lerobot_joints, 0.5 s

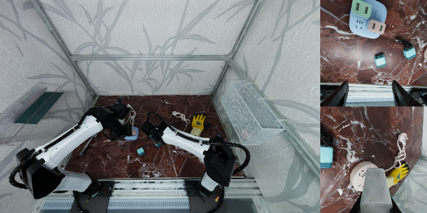R joints 53 98 73 -60 37 -7, 278 -107 136, 53 -30 -79, 66 -43 61, 30. L joints -32 86 78 -73 4 -48, 237 142 176, 6 -12 -99, 26 -96 14, 67. Camera -48 -58 797, 64 0 -77, 0 -100 0
{"right_j1.pos": 53.2, "right_j2.pos": 97.7, "right_j3.pos": 73.5, "right_j4.pos": -59.6, "right_j5.pos": 36.5, "right_j6.pos": -6.9, "right_grip.pos": 32, "left_j1.pos": -31.7, "left_j2.pos": 86.1, "left_j3.pos": 78.2, "left_j4.pos": -73.3, "left_j5.pos": 4.0, "left_j6.pos": -47.8, "left_grip.pos": 72}

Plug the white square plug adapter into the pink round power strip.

{"right_j1.pos": 42.5, "right_j2.pos": 94.8, "right_j3.pos": 72.9, "right_j4.pos": -65.3, "right_j5.pos": 19.7, "right_j6.pos": 5.6, "right_grip.pos": 0, "left_j1.pos": -46.3, "left_j2.pos": 86.2, "left_j3.pos": 68.7, "left_j4.pos": -64.4, "left_j5.pos": -9.9, "left_j6.pos": -69.6, "left_grip.pos": 65}
